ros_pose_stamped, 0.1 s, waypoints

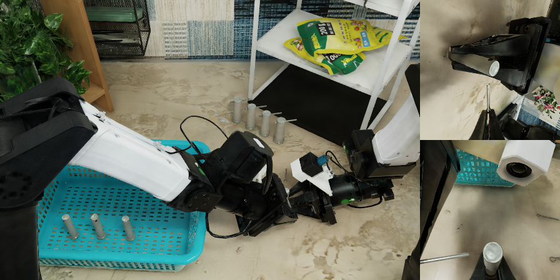R 246 -126 21, -5 94 -34, 100 5 0, 13. L 187 -126 66, 15 -74 -65, 13 -64 76, 5. Camera -244 0 713, 69 2 -72, 2 -100 -2
right_pose: {position: {x: 0.2459, y: -0.1262, z: 0.0213}, orientation: {x: -0.566, y: -0.593, z: -0.394, w: 0.416}}
right_gripper: {position: 0.0130}
left_pose: {position: {x: 0.1873, y: -0.1261, z: 0.0661}, orientation: {x: 0.904, y: 0.091, z: 0.039, w: 0.416}}
left_gripper: {position: 0.0051}

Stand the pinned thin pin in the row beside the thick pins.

right_pose: {position: {x: 0.2461, y: -0.1270, z: 0.0192}, orientation: {x: -0.568, y: -0.597, z: -0.392, w: 0.409}}
right_gripper: {position: 0.0000}
left_pose: {position: {x: 0.1912, y: -0.1278, z: 0.0677}, orientation: {x: 0.905, y: 0.091, z: 0.041, w: 0.413}}
left_gripper: {position: 0.0000}
